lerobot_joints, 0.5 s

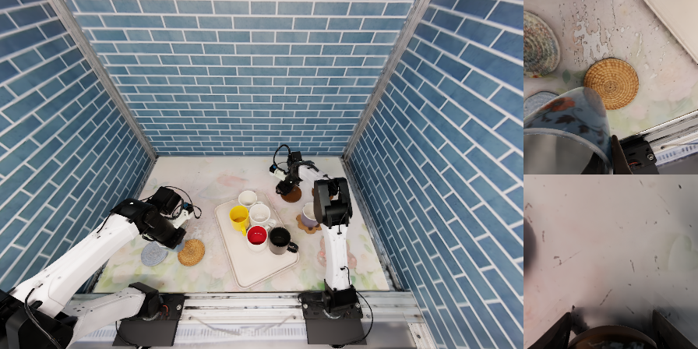R joints 10 137 106 -41 -18 -44, 510 -174 14, 24 36 -90, 83 -56 0, 71. L joints -18 69 56 -73 3 7, 185 234 140, 5 -6 -100, -43 -90 3, 6. Camera -56 -60 801, 64 -1 -77, -1 -100 1
{"right_j1.pos": 9.7, "right_j2.pos": 136.7, "right_j3.pos": 105.5, "right_j4.pos": -40.8, "right_j5.pos": -18.3, "right_j6.pos": -44.5, "right_grip.pos": 76, "left_j1.pos": -17.8, "left_j2.pos": 69.1, "left_j3.pos": 55.9, "left_j4.pos": -72.7, "left_j5.pos": 2.8, "left_j6.pos": 7.0, "left_grip.pos": 7}

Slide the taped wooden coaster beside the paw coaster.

{"right_j1.pos": 6.7, "right_j2.pos": 132.9, "right_j3.pos": 98.9, "right_j4.pos": -39.4, "right_j5.pos": -19.6, "right_j6.pos": -48.4, "right_grip.pos": 77, "left_j1.pos": 10.9, "left_j2.pos": 64.2, "left_j3.pos": 48.6, "left_j4.pos": -67.1, "left_j5.pos": 1.9, "left_j6.pos": 10.6, "left_grip.pos": 0}
